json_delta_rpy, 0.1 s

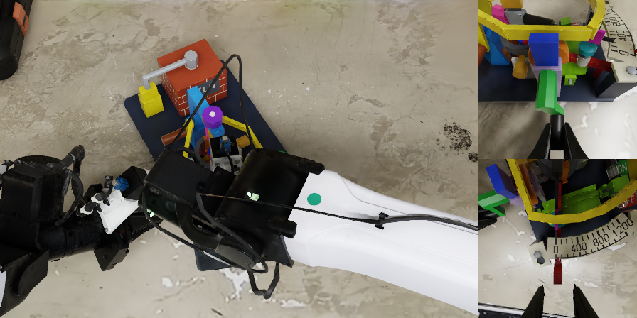R 200 6 124, 25 4 -97, 16 -99 0, 31. L 258 124 53, 38 -72 -58, -89 -46 0, 13. Camera 11 17 709, 46 -3 -89, -3 -100 2

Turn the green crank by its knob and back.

{"right": {"grip": 0.34}, "left": {"position": {"x": -1.8, "y": -0.7, "z": 1.2}, "grip": 0.09}}
